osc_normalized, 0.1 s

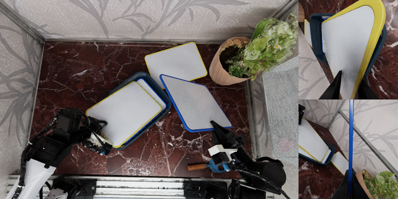R 281 -247 291, 81 57 -9, 47 -56 68, 5. L 276 157 140, 27 -42 -87, -71 51 -47, 30. Camera 252 -37 828, 20 0 -98, 2 -100 0

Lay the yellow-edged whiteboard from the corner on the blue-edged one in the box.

[0.000, 0.000, 0.000, 0.000, 0.000, 0.000, 1.00, 0.000, 0.000, 0.000, 0.005, 0.000, 0.002, 0.36]
